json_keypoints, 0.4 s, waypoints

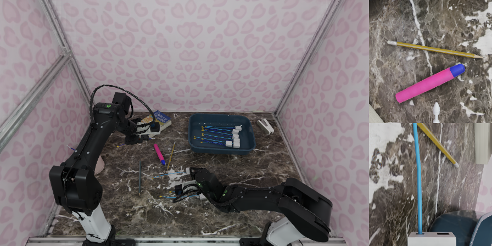R 281 -24 91, 77 38 -51, 48 19 86, 24. L 366 174 227, 20 -50 -85, -97 2 -24, 1. Camera -133 39 890, 66 -3 -75, -2 -100 3
{"right": {"points": [188.2, -69.4, 152.4, 270.3, -27.9, 72.2, 291.3, -19.8, 110.1]}, "left": {"points": [342.7, 234.0, 328.0, 356.2, 174.7, 224.1, 376.5, 174.2, 229.1]}}

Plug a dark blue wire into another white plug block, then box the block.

{"right": {"points": [183.8, -26.6, 143.4, 299.5, 3.4, 124.2, 299.3, 7.5, 155.7]}, "left": {"points": [343.1, 214.5, 318.1, 344.5, 166.6, 207.6, 364.2, 164.3, 210.7]}}
